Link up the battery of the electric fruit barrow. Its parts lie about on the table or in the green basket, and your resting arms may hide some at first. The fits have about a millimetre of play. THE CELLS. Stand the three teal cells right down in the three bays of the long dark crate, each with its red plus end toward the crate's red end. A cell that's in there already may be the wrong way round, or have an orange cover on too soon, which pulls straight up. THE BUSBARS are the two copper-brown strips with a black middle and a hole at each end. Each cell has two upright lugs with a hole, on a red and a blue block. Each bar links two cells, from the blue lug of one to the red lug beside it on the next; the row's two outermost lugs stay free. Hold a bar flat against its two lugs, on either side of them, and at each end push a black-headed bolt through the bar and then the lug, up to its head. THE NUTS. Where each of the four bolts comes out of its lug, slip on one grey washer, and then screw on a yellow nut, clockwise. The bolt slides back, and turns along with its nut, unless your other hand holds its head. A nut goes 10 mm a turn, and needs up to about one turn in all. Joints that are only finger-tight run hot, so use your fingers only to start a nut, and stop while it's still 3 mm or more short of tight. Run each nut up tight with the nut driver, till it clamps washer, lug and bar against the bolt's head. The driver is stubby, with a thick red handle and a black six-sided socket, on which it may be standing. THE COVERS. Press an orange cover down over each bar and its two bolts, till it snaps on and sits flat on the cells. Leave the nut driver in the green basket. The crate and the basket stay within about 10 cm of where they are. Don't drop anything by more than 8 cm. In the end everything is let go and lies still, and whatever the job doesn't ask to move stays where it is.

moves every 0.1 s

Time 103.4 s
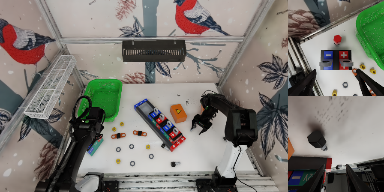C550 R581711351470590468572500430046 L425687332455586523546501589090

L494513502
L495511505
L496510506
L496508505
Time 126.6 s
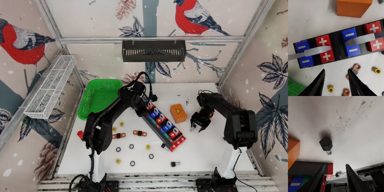C550 R582711356484596478575498434046 L501695377532593520538507408051

R504498517513499490500 L486519460498521517500
R504498518514500490500 L486521459498522518500
R505498519514500490500 L486522462497522519500
R505498519515500490500 L485523464497522519500
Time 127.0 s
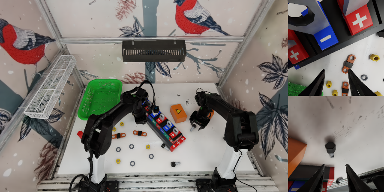C550 R582711359492599488576498435046 L499701365522597511516508402051

R505498516512501492500 L487516475498516515500
R504497515511501493500 L487514477497515513500
R504497516511501493500 L487513479497514513500
R503497514511501493500 L487514478497514513500
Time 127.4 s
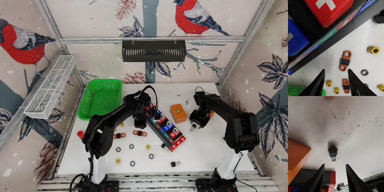C550 R583711362498600495576498435046 L498705360514599508500508400051

R502497511509501495500 L488512481497511511500
R502496512509501496500 L488511483496510510500
R503496512509501496500 L488509485497508509500
R503496511508501496500 L489510484496508509500
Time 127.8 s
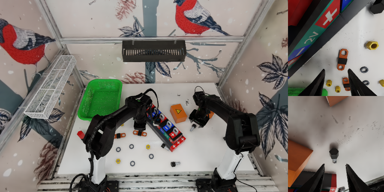C550 R583711363501600499576499435046 L497707357509599506491506401051

R502496510508501496500 L489511483496508510500
R501496510508501496500 L489511484496508509500
R501496510508501496500 L489512484496508510500
R501496510508501496500 L488512484495507509500
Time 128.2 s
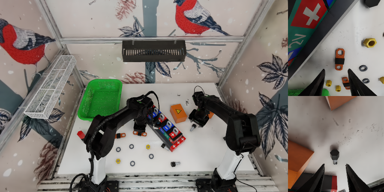C550 R583711364504600502576499435046 L497708355506600504484505401051

R502496509507501497500 L489510486496505508500
R502496508506501498500 L489510488496503507500
R501496507505501498500 L490509489496502507500
R501496507505501498500 L491507491497501506500
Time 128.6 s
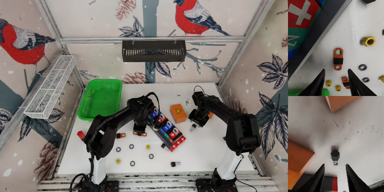C550 R584711365505600504575499434046 L496709354504600504481504402051

R501496507505501498500 L491507491497501506500
R501496505504500499500 L491507491496501506500
R500497504503500499500 L492506492497501505500
L495505494497501504500
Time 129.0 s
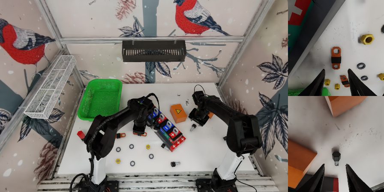C550 R584710366506600508575501434046 L495709352501600502480502402051

L497505496498501502500
L498504498
L499504499
L500503500
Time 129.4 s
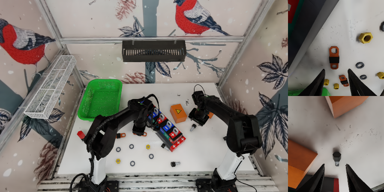C550 R584710367506599509575501434046 L494710351499600501480501402051

L501502501
hold
hold
hold
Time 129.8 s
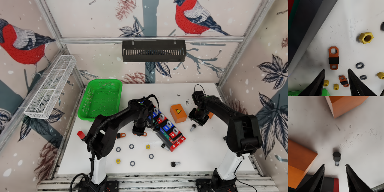C550 R584710367506599509575501434046 L494711351499600500480500402051

hold
L501499501
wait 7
L499508504
L498515507
L497520508
L497523506
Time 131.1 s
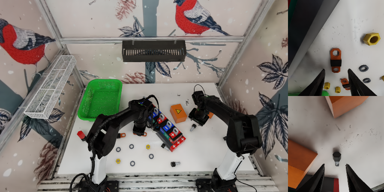C550 R584710367506599509575501434046 L494714353499600501479501402051

L497520504
L499516502
L499511501
L499511501
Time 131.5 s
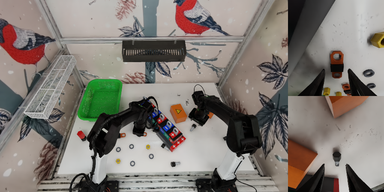C550 R584710367506599509575501434046 L494718354500600502479501402051

L499511501
L499513500
L498514499
L498512499
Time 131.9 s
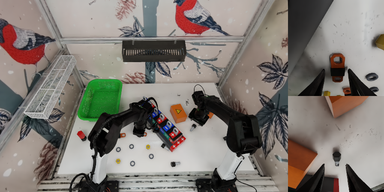C550 R584710367506599508575501434046 L494721354500600502479501402051

L498509499
L498506500
L498505499
L498504499
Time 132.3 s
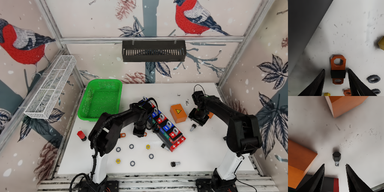C550 R584710367506599508575501434046 L494721354500600502479502402051

L497504499
L497504499
L498503498
L499502498
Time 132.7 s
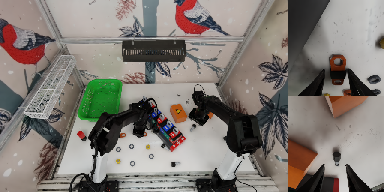C550 R584710367506599508575501434046 L494722354500600501479501402051

L500502499
L500501499
L499501499
L500501499
L500501499
L500501499
L500501499
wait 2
L499501499499499500460
L499501499499499500460
L500501500500499500469
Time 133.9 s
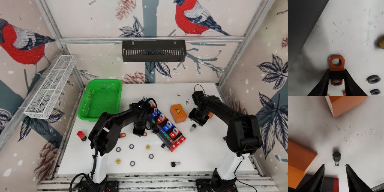C550 R584710367506599508575501434046 L494722354500600501479501402031

L500501500500499500470
L500501500500499500470
L500501500500499500470
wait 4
R501510498
R502517497
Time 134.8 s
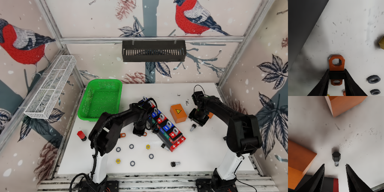C550 R584711365506600507575500434046 L494722354500600501479501402031

R502521498501499500500
R502518505503499500500
R501515509504499500500
R502513510504500500500
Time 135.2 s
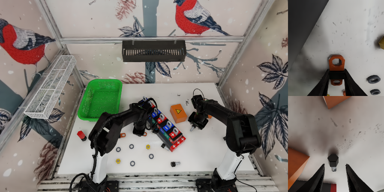C550 R584717364507600506575499434046 L494722354500600501479501402031

R502509509503500500500
R502508508
R502509508
R503510507
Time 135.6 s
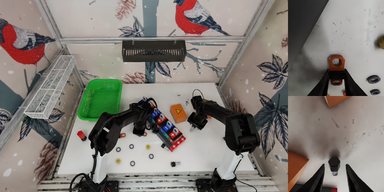C550 R584719365506600507575500434046 L494722354500600501479501402031

R503511506
R503509506
R502506505
R502503505
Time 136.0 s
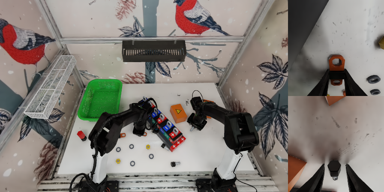C550 R584721365506600507575500434046 L494722354500600501479501402031

R502502505
R502502505
R502502505
R502502504
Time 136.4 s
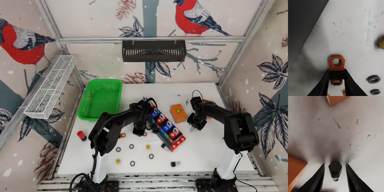C550 R584721365506599508576501435046 L494722354500600501479501402031

R502501503
R502500502
R502500501
hold
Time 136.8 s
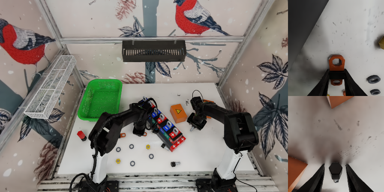C550 R584722366506599509576501435046 L494722354500600501479501402031

R501500500500500500460
R501500500500500500460
R501499500500500500474
R500499500500500500475
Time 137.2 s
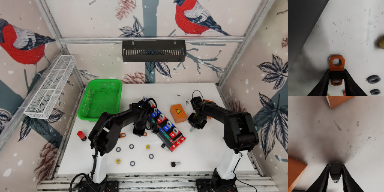C550 R584722366506599509576501435026 L494722354500600501479501402031

R500499500500500500475
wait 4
R499493499 L501487499501500499490
R498487499 L503473497502501498490
R498481499 L509465498508504494490
R497475501 L515458501514507488490
R490470503502501502490 L520454504520509483490
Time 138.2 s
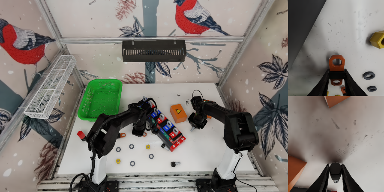C550 R585720365507600506576499435026 L494718352502600503477504403032

R483468503503502504490 L526455508524510480490
R479466502504503505490 L529458511525511480490
R475466501504504506490 L530460513526511480490
R472466501503505507490 L531459515527511479490
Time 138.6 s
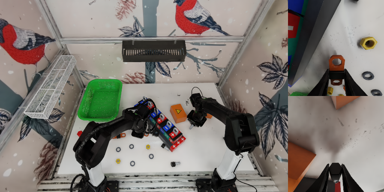C550 R581714366504600507575502434026 L498713350517597519469523408032

R471466501503506508490 L531456516528511478490
R470466501502506509490 L532454517529511478490
R469467499502506509490 L534451517530511477490
R469466499502507509490 L534450516530511477490
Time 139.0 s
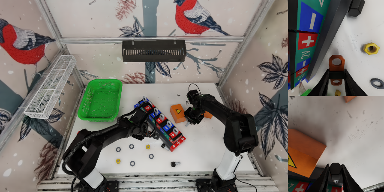C550 R574708367499600508572506431026 L502709350531589532466542416032

R468466498501507509490 L534448516531511477490
R468466498501507509490 L534445516532510477490
R469466498501507509490 L534443515532510477490
R469468497500507509490 L533441515533510476490
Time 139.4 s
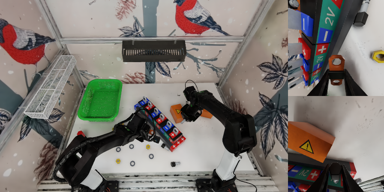C550 R565700368492599508568512427026 L508704351548574546465565432032

R470469496499507508490 L532438515533510476490
R469470496499507508490 L532436514534509476490
R469472495498507508490 L532433512534509476490
R477482494497505506490 L531431511535509475490
